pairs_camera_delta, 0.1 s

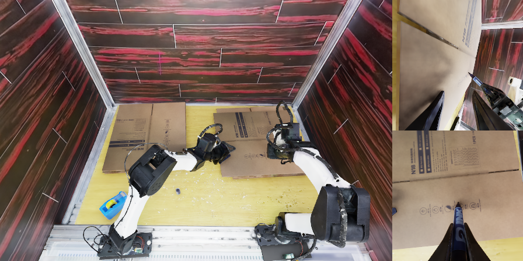R 352 98 881, 3 14 99, 100 4 -4, 18. L 168 104 939, 83 -2 55, 40 -68 -61, 49. Camera 874, -1 -61 -79

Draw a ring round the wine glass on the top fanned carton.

R: position x=+19 y=+6 z=-2 rotation rx=-1.1 ry=+2.0 rz=+2.5 grip=-18 | L: position x=-4 y=+11 z=+8 rotation rx=-1.5 ry=-1.2 rz=+1.0 grip=+1
